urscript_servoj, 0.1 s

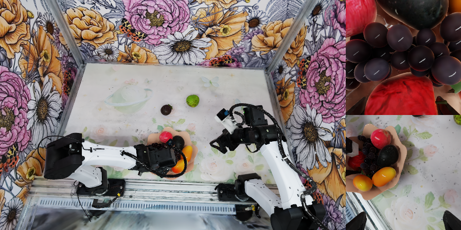R joints 9 52 50 -64 -30 -26, 178 -184 193, 26 57 -78, 71 -66 -24, 91. L joints -75 80 39 -32 -18 -33, 117 57 50, 36 -19 -91, -62 -78 -8, 82. Camera -193 10 982, 51 0 -86, 4 -100 2
servoj([0.1586, 0.9123, 0.8757, -1.1104, -0.5320, -0.4518]) # right
rq_move(9) # right
servoj([-1.3123, 1.4038, 0.6875, -0.5511, -0.3096, -0.5783]) # left
rq_move(34) # left

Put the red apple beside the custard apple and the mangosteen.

rq_move(6) # right
servoj([-1.2948, 1.4341, 0.6623, -0.4852, -0.2965, -0.5578]) # left
rq_move(36) # left
